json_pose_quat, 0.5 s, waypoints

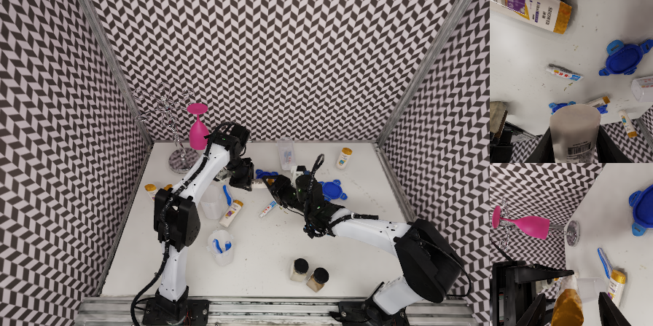R 366 11 186, 68 66 -32, -7 -38 -92, 48. L 377 75 168, 4 -38 -92, 99 -13 10, 40. Camera -112 75 887, 63 2 -78, 1 -100 -2
{"right": {"position": [0.366, 0.011, 0.186], "rotation": [0.507, -0.778, 0.231, -0.288], "gripper": 0.048}, "left": {"position": [0.377, 0.075, 0.168], "rotation": [0.161, 0.745, 0.638, -0.112], "gripper": 0.040}}

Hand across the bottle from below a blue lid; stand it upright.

{"right": {"position": [0.366, 0.011, 0.188], "rotation": [0.506, -0.777, 0.235, -0.291], "gripper": 0.044}, "left": {"position": [0.377, 0.076, 0.168], "rotation": [0.160, 0.745, 0.638, -0.110], "gripper": 0.038}}
